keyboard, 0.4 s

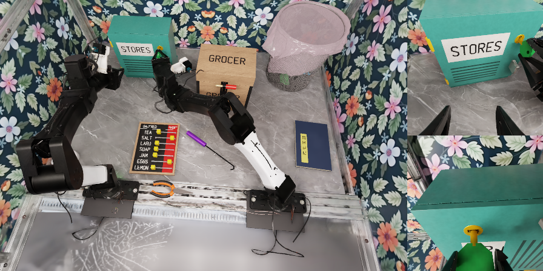R -175 684 709, -23 0 97, -5 100 -1, 36. L -324 659 611, 25 44 86, 96 0 -27, 49. Camera 878, 0 89 46, 100 0 0

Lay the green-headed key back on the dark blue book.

R> s21 l2 x6
